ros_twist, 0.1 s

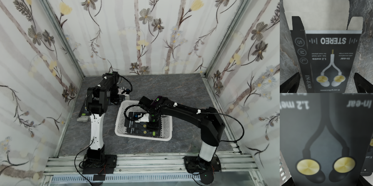R 194 -4 104, -1 10 -99, 100 -8 -2, 71. L 450 265 22, -2 1 -100, -99 -16 2, 94. Camera -155 44 883, 61 3 -79, 2 -100 -2

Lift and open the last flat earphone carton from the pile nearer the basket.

right_twist: {linear: {x: 0.004, y: 0.005, z: -0.067}, angular: {x: -0.14, y: -0.01, z: -0.01}}
right_gripper: {position: 0.061}
left_twist: {linear: {x: -0.004, y: -0.003, z: -0.011}, angular: {x: 0.00, y: 0.00, z: 0.00}}
left_gripper: {position: 0.095}
